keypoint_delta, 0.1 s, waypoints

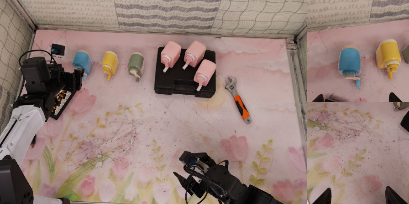R 95 763 82, -60 64 48, 62 -1 78, 69. L -285 757 406, 16 61 77, 98 0 -21, 78. Camera 911, 0 94 35, 100 0 0

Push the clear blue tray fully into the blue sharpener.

R500501499498501498504500505 L499501500506502497497501500
